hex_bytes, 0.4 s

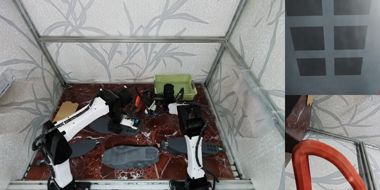R -13 738 605, -99 5 13, -8 -97 -24, 56. L -122 727 390, 4 100 0, -21 1 -98, 65. Camera 888, 0 76 64, 100 0 0

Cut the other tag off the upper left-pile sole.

80080F7FE80980C7F3D5BA369F481682081E72BBF2
